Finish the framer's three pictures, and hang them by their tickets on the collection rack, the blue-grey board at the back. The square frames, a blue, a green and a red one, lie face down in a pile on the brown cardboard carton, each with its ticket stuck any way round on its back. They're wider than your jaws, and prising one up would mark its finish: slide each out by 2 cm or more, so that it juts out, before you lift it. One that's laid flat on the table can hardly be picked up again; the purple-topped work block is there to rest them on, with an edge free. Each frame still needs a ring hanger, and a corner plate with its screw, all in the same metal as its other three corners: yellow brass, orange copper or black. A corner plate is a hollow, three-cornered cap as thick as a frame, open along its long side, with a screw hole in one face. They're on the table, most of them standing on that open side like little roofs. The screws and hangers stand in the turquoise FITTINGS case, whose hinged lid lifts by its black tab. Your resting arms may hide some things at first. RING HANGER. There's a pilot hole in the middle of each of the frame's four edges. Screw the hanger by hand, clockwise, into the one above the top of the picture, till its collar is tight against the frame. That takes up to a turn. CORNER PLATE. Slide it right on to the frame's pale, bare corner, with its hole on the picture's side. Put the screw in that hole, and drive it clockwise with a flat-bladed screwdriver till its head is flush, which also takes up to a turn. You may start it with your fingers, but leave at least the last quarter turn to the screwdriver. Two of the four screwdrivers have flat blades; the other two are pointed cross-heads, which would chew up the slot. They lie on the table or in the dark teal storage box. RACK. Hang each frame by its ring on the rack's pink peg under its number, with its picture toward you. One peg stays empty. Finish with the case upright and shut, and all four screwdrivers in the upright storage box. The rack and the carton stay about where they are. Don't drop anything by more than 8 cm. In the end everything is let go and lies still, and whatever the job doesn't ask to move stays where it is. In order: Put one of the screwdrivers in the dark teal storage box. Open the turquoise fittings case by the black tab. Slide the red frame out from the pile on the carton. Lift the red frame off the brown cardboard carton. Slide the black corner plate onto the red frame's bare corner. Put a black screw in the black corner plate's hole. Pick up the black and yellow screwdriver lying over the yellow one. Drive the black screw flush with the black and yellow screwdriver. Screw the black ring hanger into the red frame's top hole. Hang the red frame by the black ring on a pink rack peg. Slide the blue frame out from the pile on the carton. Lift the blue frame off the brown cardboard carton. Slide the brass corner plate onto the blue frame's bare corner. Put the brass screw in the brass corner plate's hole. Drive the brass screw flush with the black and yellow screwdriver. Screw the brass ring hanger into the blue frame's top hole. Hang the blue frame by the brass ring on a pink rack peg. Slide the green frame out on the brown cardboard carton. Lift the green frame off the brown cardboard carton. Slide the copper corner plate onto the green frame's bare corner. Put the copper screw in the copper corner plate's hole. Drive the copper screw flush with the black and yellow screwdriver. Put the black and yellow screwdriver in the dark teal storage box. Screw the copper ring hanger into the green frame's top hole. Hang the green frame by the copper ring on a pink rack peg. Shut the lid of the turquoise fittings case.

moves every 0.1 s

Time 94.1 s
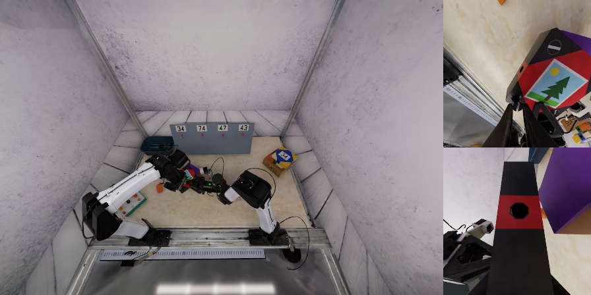C549 R452689346401504515505600505030 L446683338508599508538490592014

L500505501
L500504501
L500503500
hold
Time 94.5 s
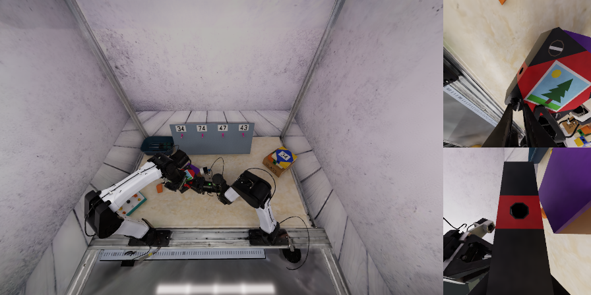C549 R452689346401505515505600505030 L446684338507600507538491592014

hold
hold
L499503499
L499505499498500501490
L499504499
